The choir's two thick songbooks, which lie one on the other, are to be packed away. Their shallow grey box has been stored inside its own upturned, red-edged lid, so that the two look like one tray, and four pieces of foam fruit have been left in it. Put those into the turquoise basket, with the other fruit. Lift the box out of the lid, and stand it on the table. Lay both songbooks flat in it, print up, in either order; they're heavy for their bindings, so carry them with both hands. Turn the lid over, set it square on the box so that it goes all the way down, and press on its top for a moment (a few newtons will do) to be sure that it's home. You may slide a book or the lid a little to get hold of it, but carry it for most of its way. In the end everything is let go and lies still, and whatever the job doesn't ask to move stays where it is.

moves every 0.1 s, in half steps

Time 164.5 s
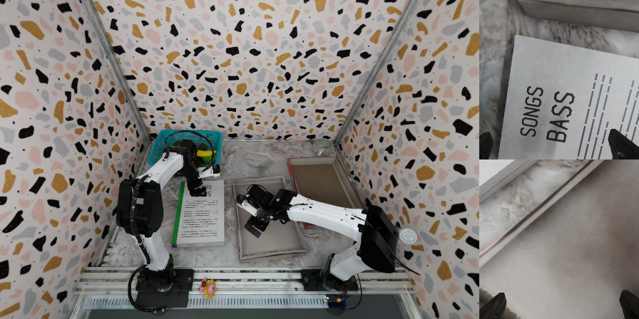C550 R516694332482595526554487583103 L459693370533594509523501403103

R416506478502492498500 L495516505489538492500
R432504481502492498500 L498516500489530490500
R436506479501494496500 L502528498491522493500
R433506477501492496500 L504538501494518497500
R419508473503490496500 L503548510498514500500
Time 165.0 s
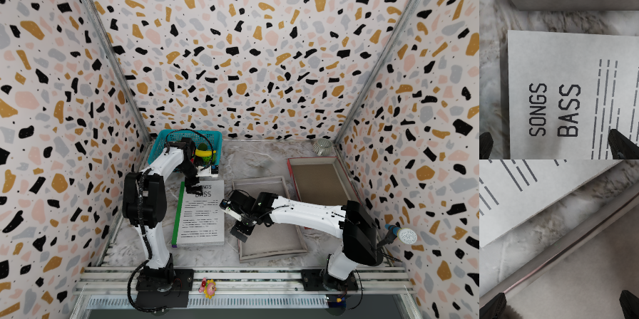C550 R502694328481595525546487588103 L457695372532595502510498400103

R437510473501492496500 L503542510498510500500
R439510473501492496500 L504540513500508500500
R435510475501492496500 L507540509500506498500
R421510473503488496500 L507546507498504498500
R439512473501490496500 L508544503496504497500
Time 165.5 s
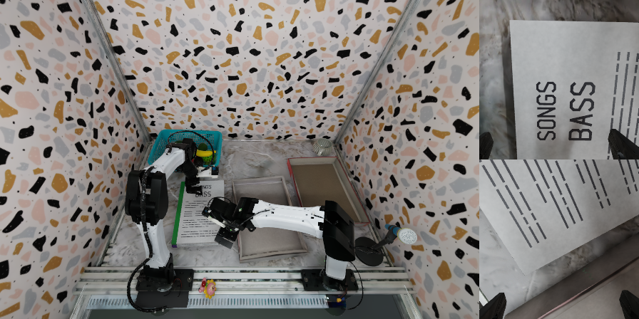C550 R487695322479595523538486592103 L456699375529596504508501400103

R439516473501490494500 L508546497493504495500
R439516475501490492500 L509544491491504495500
R433518477501490494500 L510542489491504495500
R441520476501490494500 L510540487491504495500
R456524480501492494500 L510536487491504495500
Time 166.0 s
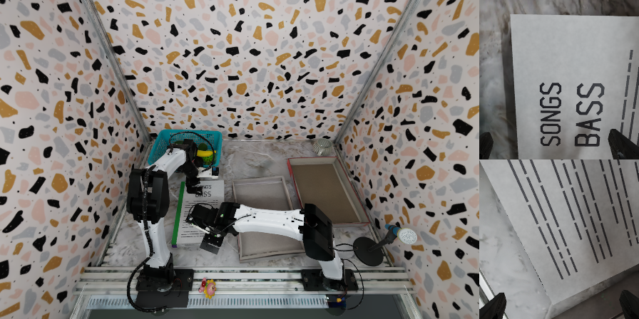C550 R475696318479595521531486594103 L455701376528596504508501400103

R465524487501496494500 L510534485491504493500
R471526492 L510532485491504493500
R477524493 L510530485491504493500
R479522493 L510530485491504493500
R479520493 L510526487493504493500
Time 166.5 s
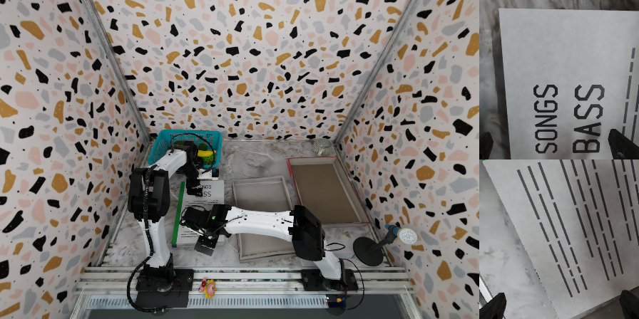C550 R470699317480596521530486594103 L456704375528596501507499400103

R479520493 L509514491495502493500
R479520493 L508502497
R483520492 L506498501
R487518494 L504498501
R493514495
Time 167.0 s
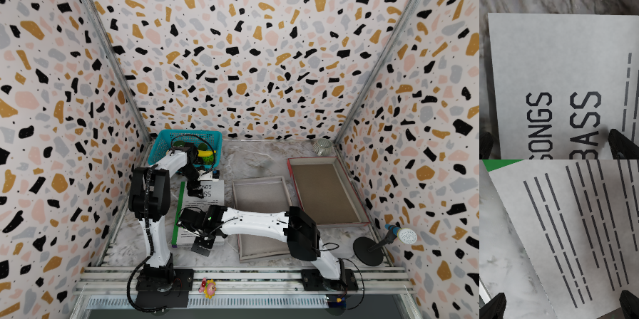C550 R467700317480596521529486595103 L457705374531595499506497400103

R495514495
R495512495
R495512495
R495512495
R496508497
hold
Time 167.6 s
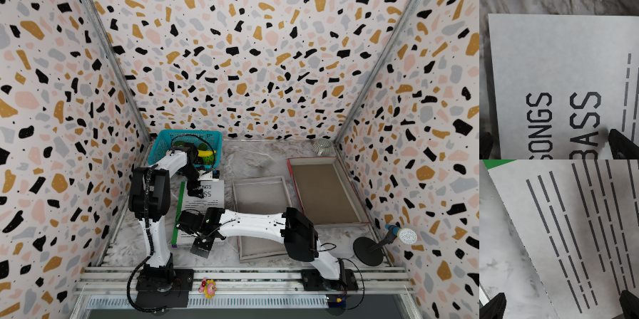C550 R467702316481596521529485594103 L457705374531595499506497400103

hold
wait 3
R500504500 L500506500496500501500
R500508500 L502512500490500501500
R500514500 L502510500490500501500
R498518500 L502506498492500501500
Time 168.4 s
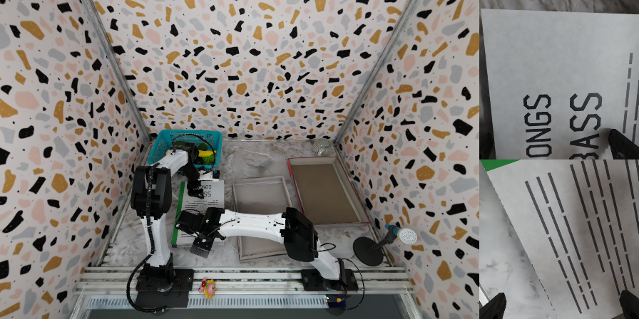C550 R466702317481596522530485594103 L457707374531595495506493400103

R498522500 L503504492
R500526500 L503504492496500499500
R500530498 L504506468488500500500
R502532498 L506508444480500499500
R502528498 L505506446480500499500
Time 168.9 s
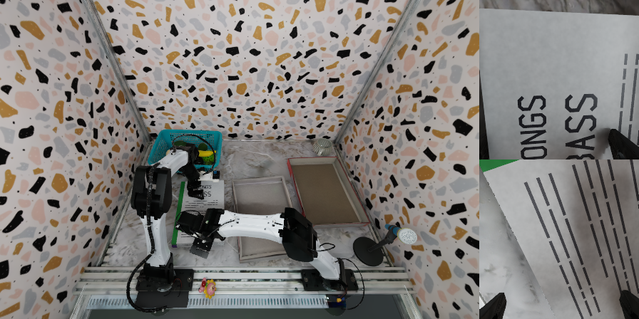C550 R466704317480596522530485594103 L457707373531595494506491401103

R502528498 L505506438478500501500
R502528498 L504506426474500500500
R502526498 L504506426474500500500
R504524499 L504506430473500502500
R505520497 L503502450480500501500
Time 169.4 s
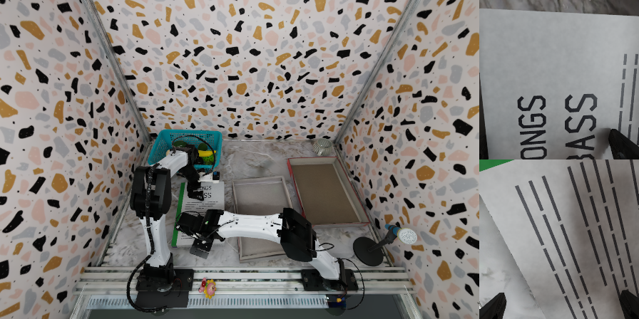C550 R465705317480596522530485594103 L457707371532595493506491401104

R505518497 L501500460484500502500
R505518497 L502500468486500502500
R504518499 L501498476488500502500
R504514499 L501498480490500503500
R500508498 L502496484490500501500
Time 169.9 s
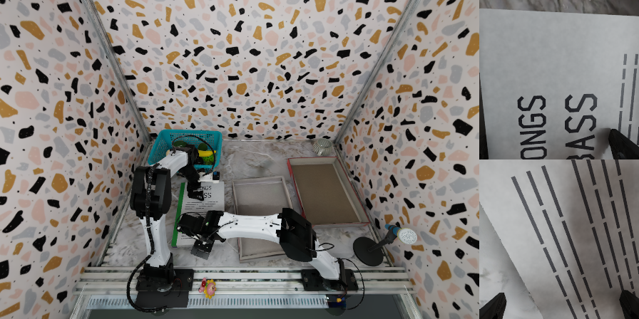C550 R466707317481596522530485594103 L457707371532595493506491401104

L501496490490500501500
L501496496490500501500
L502494500492500501500
L502494500
L502492498
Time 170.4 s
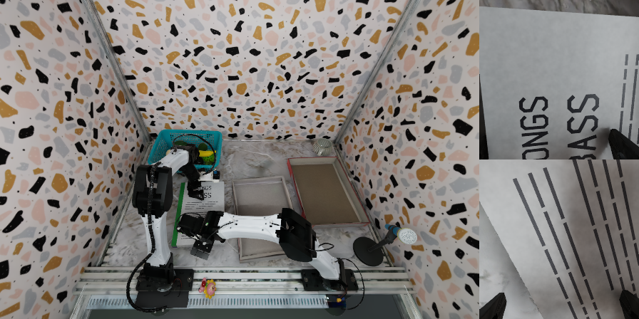C550 R466707316481596522530485594103 L457707372531594490506487401104

L501492496
L500492498
L502492498
L502492498
L502494498
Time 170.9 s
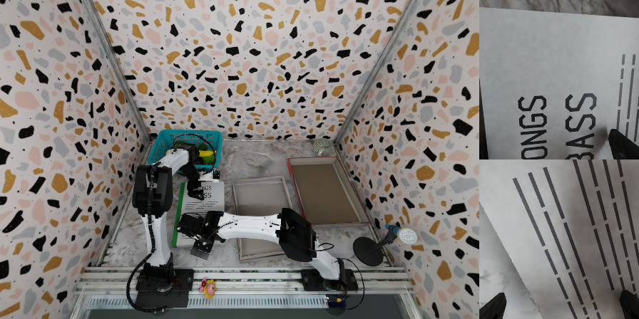C550 R466707316481596522530485594103 L457707371531594489506486401104

L502496500
hold
hold
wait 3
R502498514506504501500 L500500498
R500496526510506503500
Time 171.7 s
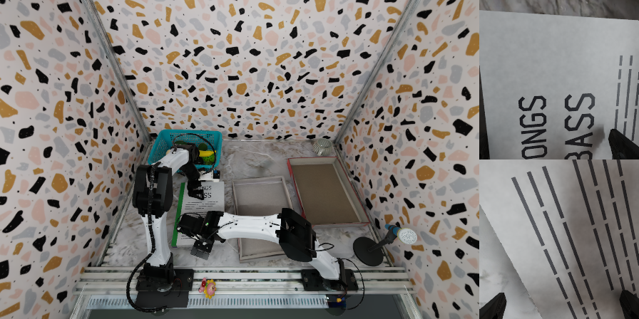C550 R466708317481596522530484594103 L458706371531594489506486401104

R500496528510506503500
R496492530509506505500
R496488532509508505500
R495488534509508505500 L499502492498500500500
R497488536509508505500 L500502486494500501500
